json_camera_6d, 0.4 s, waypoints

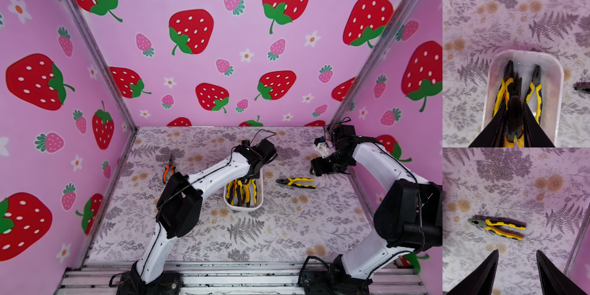R 411 98 793, -5 42 91, 99 -13 11, 64. L 90 104 797, -6 23 97, 100 4 5, 24. Camera 797, -1 -64 -77
{"right": {"position": [0.411, 0.098, 0.793], "rotation": [-0.164, -0.899, 0.405, 0.985, -0.131, 0.109], "gripper": 0.064}, "left": {"position": [0.090, 0.104, 0.797], "rotation": [0.027, -0.972, 0.233, 0.998, 0.039, 0.047], "gripper": 0.024}}

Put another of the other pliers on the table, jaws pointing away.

{"right": {"position": [0.411, 0.097, 0.793], "rotation": [-0.165, -0.899, 0.405, 0.985, -0.131, 0.110], "gripper": 0.064}, "left": {"position": [0.095, 0.081, 0.772], "rotation": [0.007, -0.983, 0.182, 1.000, 0.007, -0.002], "gripper": 0.000}}
